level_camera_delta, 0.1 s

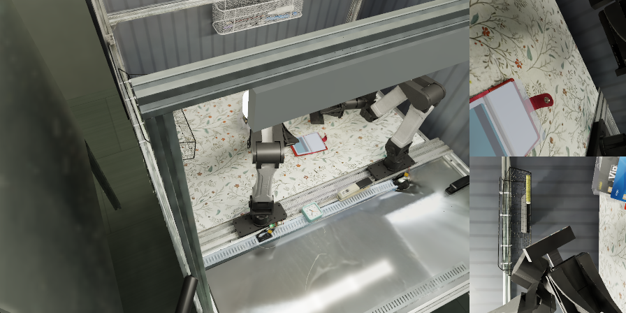R 358 991 960, -100 1 -9, 1 100 -1, 0. L 247 1076 876, 83 30 47, 46 -85 -27, 23. Camera 1173, 0 80 60, 100 0 0

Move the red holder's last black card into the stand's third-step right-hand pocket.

R500501500500500500500 L506458504501490481505
